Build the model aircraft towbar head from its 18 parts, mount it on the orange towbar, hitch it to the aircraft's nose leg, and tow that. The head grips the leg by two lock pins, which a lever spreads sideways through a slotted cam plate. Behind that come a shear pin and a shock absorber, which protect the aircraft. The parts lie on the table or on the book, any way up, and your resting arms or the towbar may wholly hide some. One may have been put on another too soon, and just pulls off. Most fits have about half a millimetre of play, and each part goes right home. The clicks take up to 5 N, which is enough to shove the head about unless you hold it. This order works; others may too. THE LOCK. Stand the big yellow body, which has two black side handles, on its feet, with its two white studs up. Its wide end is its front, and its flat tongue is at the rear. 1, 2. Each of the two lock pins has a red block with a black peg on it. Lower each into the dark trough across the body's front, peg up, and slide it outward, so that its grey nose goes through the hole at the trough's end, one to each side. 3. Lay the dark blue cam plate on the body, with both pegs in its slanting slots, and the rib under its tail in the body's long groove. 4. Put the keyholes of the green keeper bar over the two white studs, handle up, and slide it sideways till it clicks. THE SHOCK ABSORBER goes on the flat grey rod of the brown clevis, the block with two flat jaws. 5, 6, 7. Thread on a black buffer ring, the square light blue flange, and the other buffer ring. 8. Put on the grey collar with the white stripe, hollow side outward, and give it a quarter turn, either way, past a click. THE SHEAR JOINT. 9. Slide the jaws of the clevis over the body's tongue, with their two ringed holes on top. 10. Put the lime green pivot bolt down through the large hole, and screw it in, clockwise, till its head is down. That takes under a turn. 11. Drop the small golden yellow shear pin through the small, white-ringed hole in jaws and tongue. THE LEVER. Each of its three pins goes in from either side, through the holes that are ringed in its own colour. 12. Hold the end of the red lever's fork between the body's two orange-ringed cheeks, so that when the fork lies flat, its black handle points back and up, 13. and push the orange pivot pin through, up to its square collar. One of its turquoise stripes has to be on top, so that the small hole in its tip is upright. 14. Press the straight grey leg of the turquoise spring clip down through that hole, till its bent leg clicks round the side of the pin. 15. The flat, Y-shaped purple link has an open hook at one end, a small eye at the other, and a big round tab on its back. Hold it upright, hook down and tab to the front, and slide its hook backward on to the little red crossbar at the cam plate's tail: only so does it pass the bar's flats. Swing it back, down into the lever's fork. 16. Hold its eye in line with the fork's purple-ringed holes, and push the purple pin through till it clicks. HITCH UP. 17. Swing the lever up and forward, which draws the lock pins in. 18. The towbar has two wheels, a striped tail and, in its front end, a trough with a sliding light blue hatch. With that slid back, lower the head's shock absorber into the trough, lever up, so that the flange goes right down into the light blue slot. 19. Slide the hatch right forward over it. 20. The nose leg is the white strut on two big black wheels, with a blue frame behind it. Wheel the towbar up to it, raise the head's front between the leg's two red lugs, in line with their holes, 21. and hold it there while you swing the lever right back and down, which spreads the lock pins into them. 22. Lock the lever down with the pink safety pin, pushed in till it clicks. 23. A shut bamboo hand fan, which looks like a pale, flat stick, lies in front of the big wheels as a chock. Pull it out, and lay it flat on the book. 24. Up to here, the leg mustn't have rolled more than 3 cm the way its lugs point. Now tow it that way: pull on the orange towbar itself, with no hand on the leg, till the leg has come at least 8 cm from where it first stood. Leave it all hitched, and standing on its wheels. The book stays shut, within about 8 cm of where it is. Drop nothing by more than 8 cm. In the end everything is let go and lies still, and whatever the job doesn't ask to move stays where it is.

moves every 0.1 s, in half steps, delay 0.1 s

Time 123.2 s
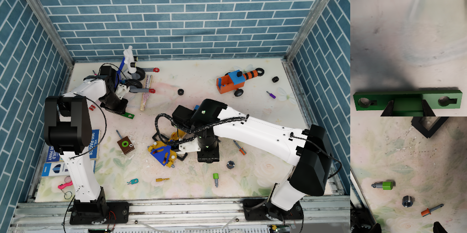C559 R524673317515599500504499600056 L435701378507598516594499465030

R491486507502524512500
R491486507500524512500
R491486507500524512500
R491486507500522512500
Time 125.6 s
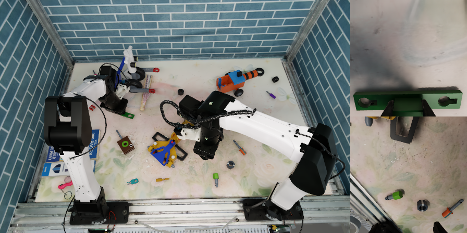C559 R522671319504600494540504591056 L435701379507598516594499465030

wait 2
R500502500498504500500
R500502502498510500500
R500502502498516502500
R500502502496518501500
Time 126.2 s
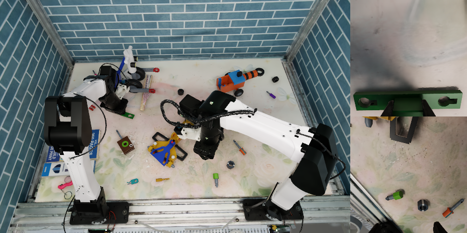C559 R522671319503600493543505590056 L435701379507598516594499465030

R498502502496518501500
R498502502496518501500
R495502503495520503500
R495502503495520503500
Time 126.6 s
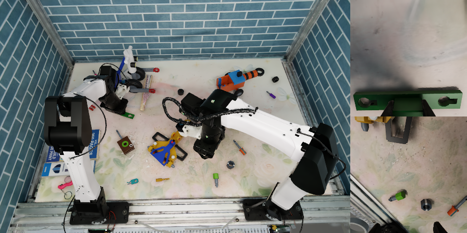C559 R523671320501600491552507585056 L435701379507598516594499465030

R495502503495520503500
R496502501496520501500
R495502503496520501500
R495502503496520501500
